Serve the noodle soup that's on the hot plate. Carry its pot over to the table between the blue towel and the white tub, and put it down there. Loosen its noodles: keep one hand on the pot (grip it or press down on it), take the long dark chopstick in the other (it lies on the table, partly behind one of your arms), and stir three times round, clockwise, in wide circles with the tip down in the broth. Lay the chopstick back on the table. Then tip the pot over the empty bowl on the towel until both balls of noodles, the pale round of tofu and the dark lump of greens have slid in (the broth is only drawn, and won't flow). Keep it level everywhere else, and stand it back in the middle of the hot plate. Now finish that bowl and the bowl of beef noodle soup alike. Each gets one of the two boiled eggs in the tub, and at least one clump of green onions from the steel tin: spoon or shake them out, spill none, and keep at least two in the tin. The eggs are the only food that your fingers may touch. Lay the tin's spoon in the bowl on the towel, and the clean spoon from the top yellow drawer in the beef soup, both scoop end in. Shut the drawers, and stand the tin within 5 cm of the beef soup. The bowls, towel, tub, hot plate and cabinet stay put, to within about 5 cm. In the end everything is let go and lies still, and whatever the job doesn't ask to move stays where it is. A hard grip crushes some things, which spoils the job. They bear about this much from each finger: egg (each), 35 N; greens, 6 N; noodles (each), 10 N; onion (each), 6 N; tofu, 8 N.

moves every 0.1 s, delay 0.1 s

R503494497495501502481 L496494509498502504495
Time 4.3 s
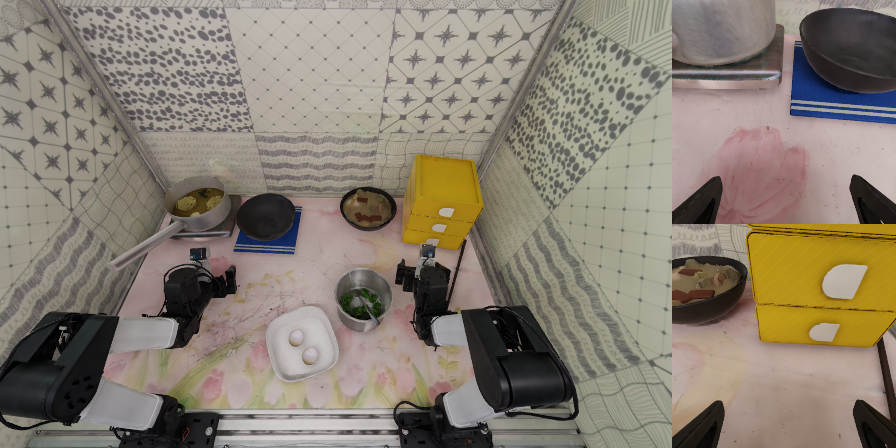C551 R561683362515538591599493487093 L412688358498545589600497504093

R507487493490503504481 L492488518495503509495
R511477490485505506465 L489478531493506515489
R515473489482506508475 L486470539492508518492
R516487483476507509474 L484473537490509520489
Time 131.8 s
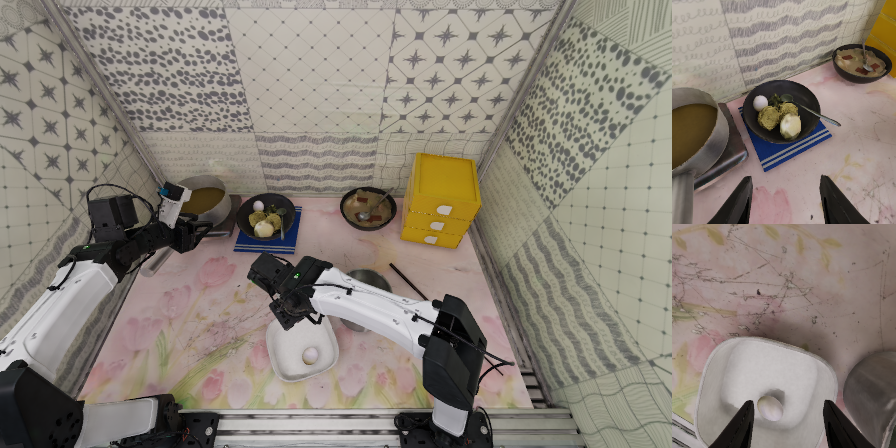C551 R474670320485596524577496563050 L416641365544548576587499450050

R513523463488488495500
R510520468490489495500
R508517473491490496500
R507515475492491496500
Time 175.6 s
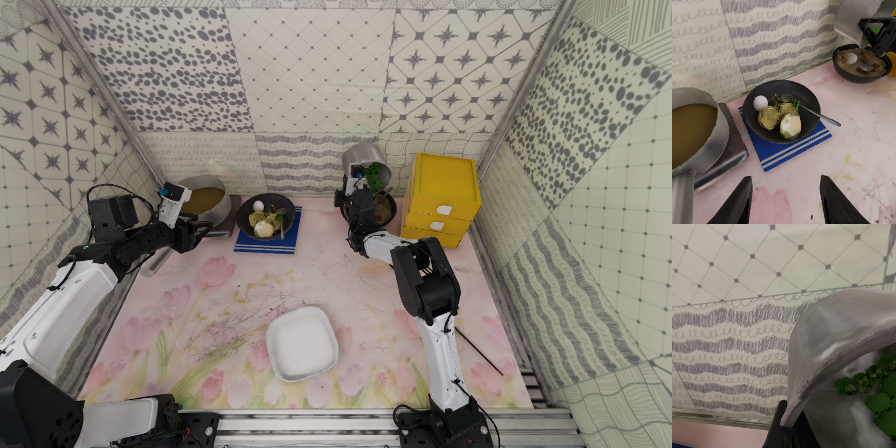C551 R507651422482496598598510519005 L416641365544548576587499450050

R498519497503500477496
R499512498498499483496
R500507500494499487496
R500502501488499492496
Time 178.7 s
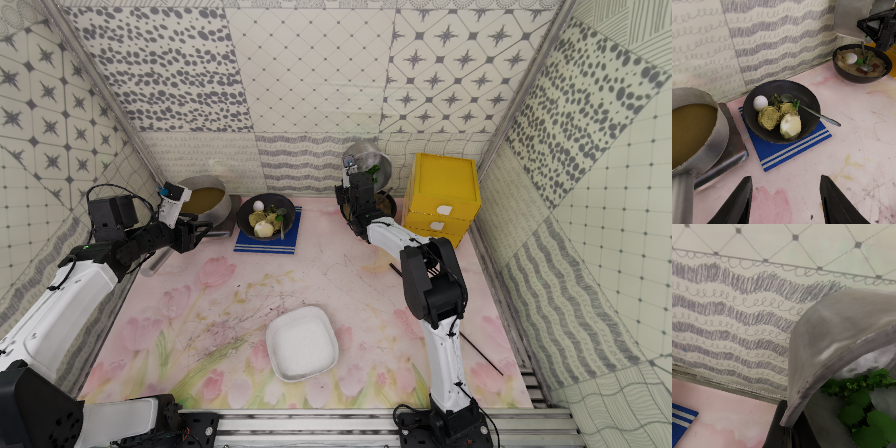C551 R507653423482520596597488521005 L416641365544548576587499450050

R500505500
R500504500
R500503500
R500502500
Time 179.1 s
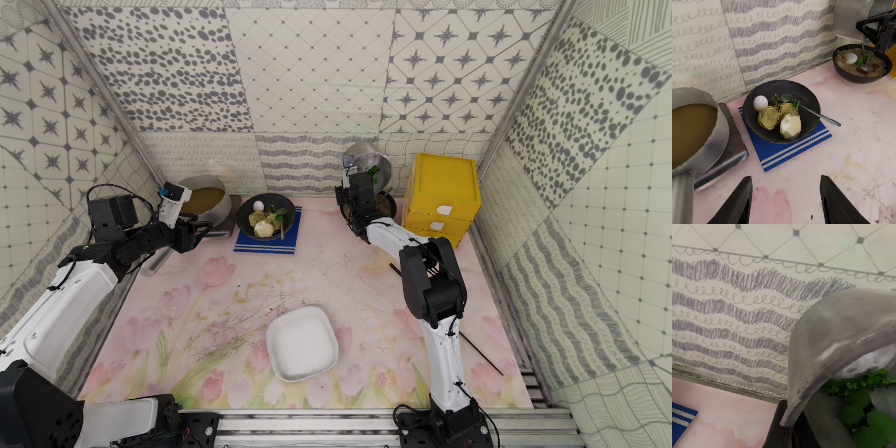C551 R507654423482521596597488521005 L416641365544548576587499450050

hold
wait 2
R495499492494498497496
R490497485489495494496
R487494476483493491496
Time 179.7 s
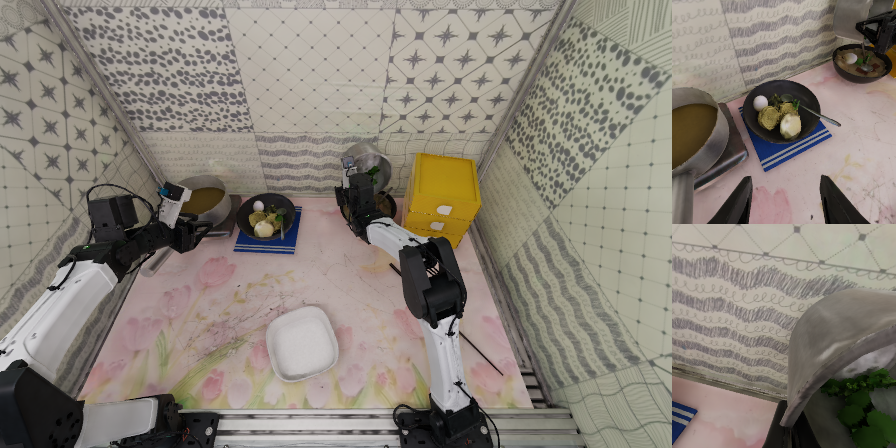C551 R507654423482521596597488521005 L416641365544548576587499450050

R483486468480492489496
R482477460479491487496
R484471455480490487496
R493477448480489486496
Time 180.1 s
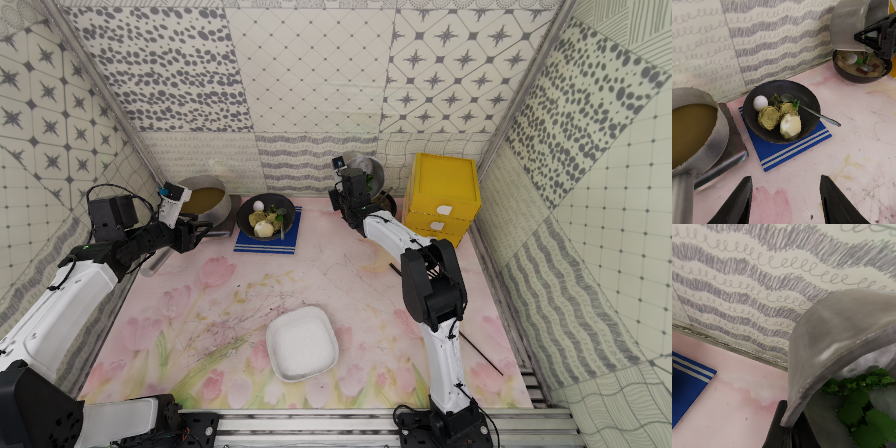C551 R501657417477543588593483532005 L416641365544548576587499450050

R500489443480488484496
R506498453483492487496
R508504452484491487496
R509507448485490487496
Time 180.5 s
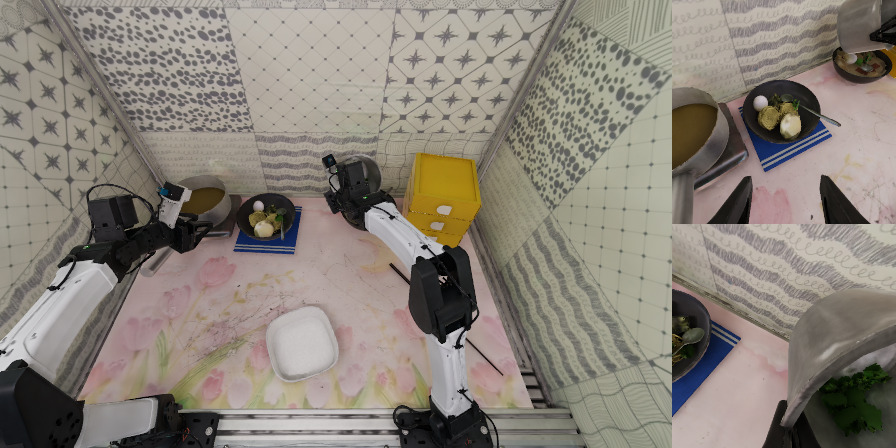C551 R499653406475558578587478545005 L416641365544548576587499450050

R509505450487491488496
R510503445487490488496
R510503444487490487496
R511505448487491488496
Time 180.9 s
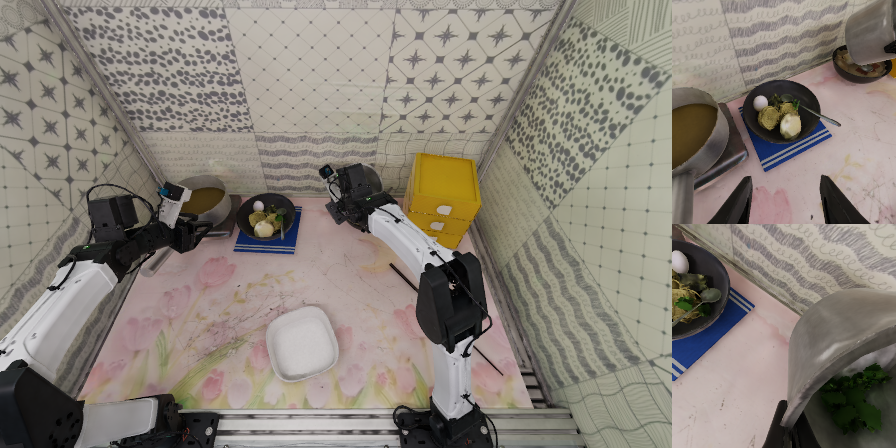C551 R500655395474568569579474555005 L416641365544548576587499450050

R513507445486490487496
R514510443485490486496
R515511446485491487496
R514510443484490486496
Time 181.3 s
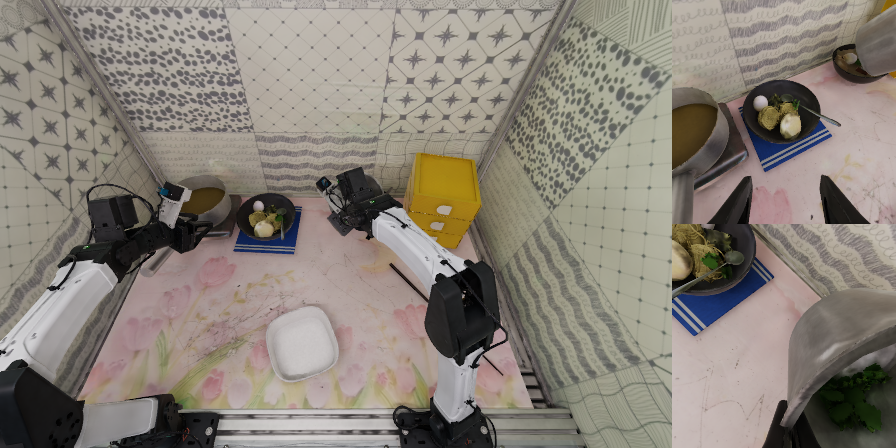C551 R501657383476577559571472565005 L416641365544548576587499450050

R515511440484490485496
R515511442485491486496
R516511439484490485496
R517511438483489485496
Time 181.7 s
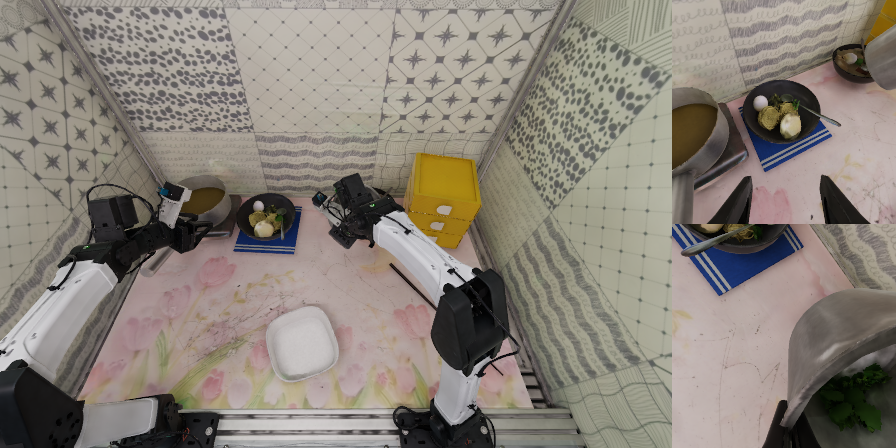C551 R502659372478584549560472575005 L416641365544548576587499450050

R517510445484491487496
R518515448482489486496
R518520450480487486496
R519527457478485485496
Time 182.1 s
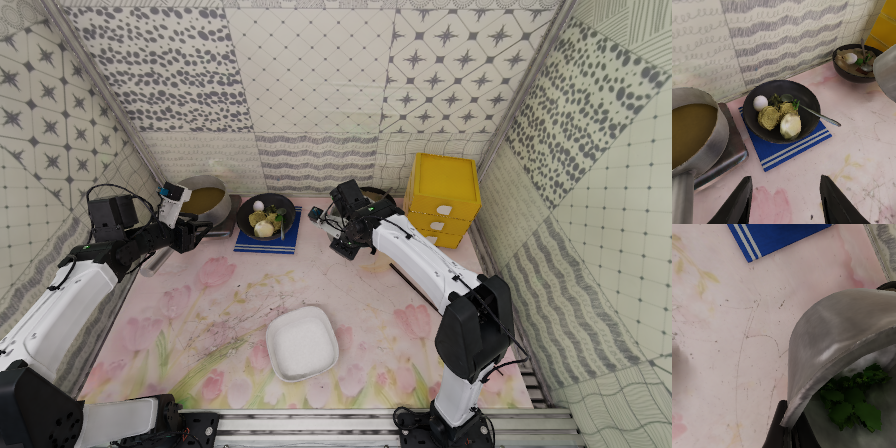C551 R503661362482591538549474584005 L416641365544548576587499450050

R518532463477484485496
R515527471480488487496
R515527475481489488496
R517523477482491489496
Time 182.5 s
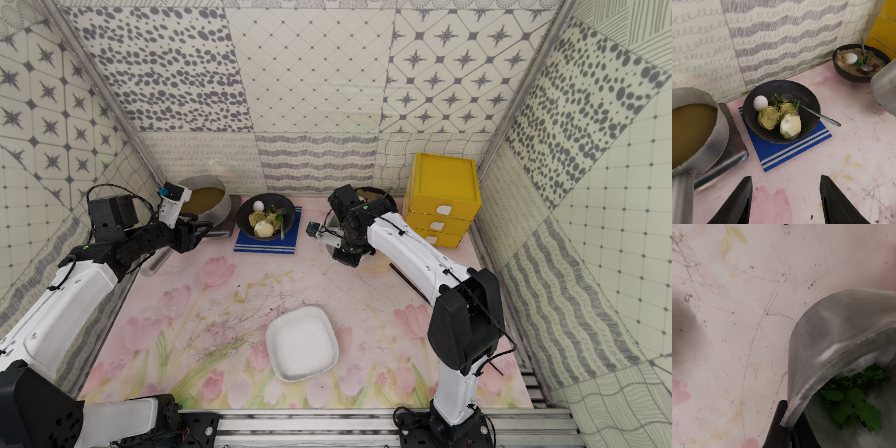C551 R504668357486596525533481592005 L416641365544548576587499450050

R518521480483491489496
R519520480483493490496
R519518479484494490496
R518516478485496491496
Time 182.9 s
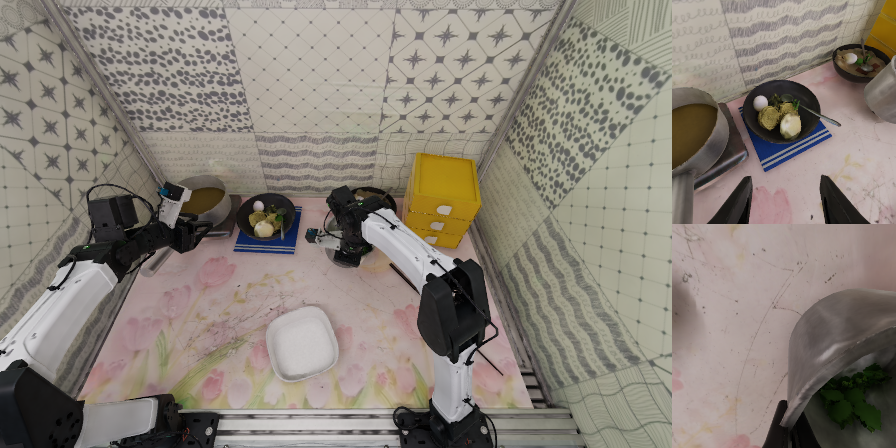C551 R505673357490598517523485596005 L416641365544548576587499450050

R517514478485496491496
R517514479486497491496
R517514479485497491496
R518512478486498491496
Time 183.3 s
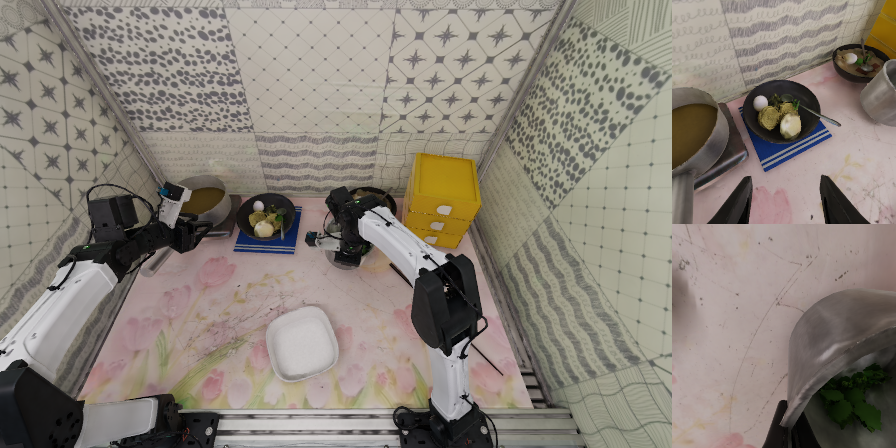C551 R505676358492599513517488598005 L416641365544548576587499450050

R518509477487499492496
R518506476488501493496
R517504476489501493496
R517504476489502493496
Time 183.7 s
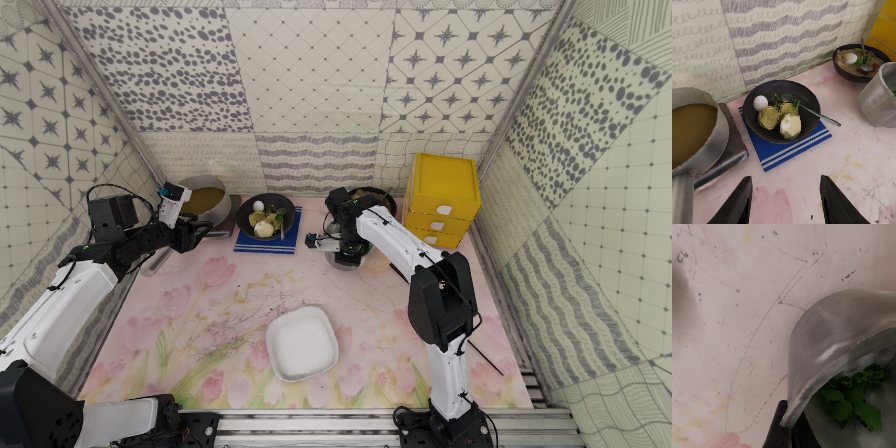C551 R505677358493599511515490598005 L416641365544548576587499450050

R517504476489502493496
R516504477489502494496
R514504480490502495496
R511503483492501496496
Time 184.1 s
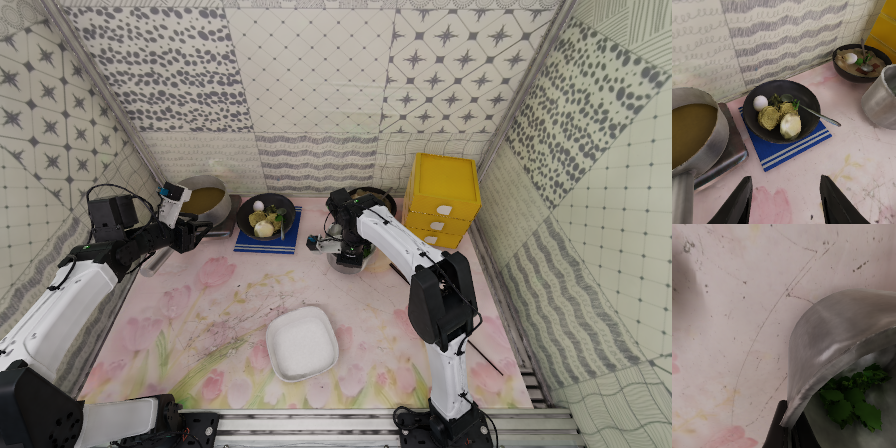C551 R507677356496600507515493599005 L416641365544548576587499450050

R507502487494501497496
R504502490496501498496
R502501494
R501501497
